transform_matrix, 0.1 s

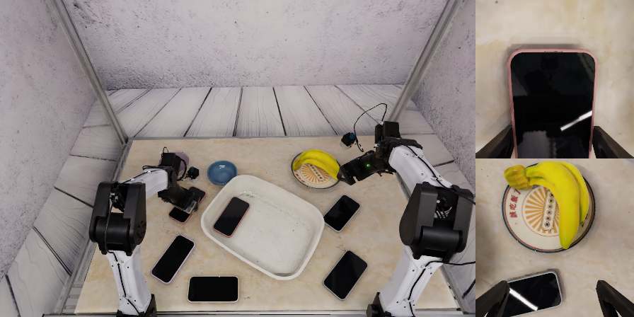R 456 -324 133, 41 26 -87, 52 -86 -1, 87. L 404 250 18, 21 -18 -96, -49 -87 6, 75. Camera -146 37 885, 66 2 -75, 1 -100 -2
right matrix: 0.749 0.516 0.415 0.456 0.447 -0.857 0.257 -0.324 0.488 -0.007 -0.873 0.133; gripper: 0.087
left matrix: 0.845 -0.490 0.213 0.404 -0.459 -0.870 -0.182 0.250 0.275 0.056 -0.960 0.018; gripper: 0.075

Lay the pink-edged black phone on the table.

right matrix: 0.749 0.517 0.415 0.456 0.448 -0.856 0.259 -0.324 0.489 -0.008 -0.872 0.133
left matrix: 0.839 -0.497 0.223 0.406 -0.466 -0.867 -0.178 0.250 0.282 0.045 -0.958 0.021; gripper: 0.060
